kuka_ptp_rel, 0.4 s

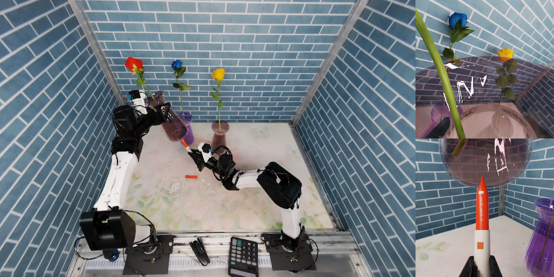R joints 47 117 60 63 -12 2, 357 129 203, 51 85 11, 86 -51 -2, 14. L joints 4 79 77 0 33 -29, 439 243 419, 87 -48 -4, -40 -77 50, 70. Camera -125 65 888, 64 -2 -77, -1 -100 1

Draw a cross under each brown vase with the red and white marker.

R: PTP_REL {A1 -0.35, A2 -2.13, A3 -3.43, A4 1.08, A5 -0.70, A6 0.34}
R: GRIP(0.0)
L: PTP_REL {A1 -0.07, A2 -0.05, A3 -0.02, A4 0.01, A5 -0.08, A6 -0.01}
L: GRIP(28.6)
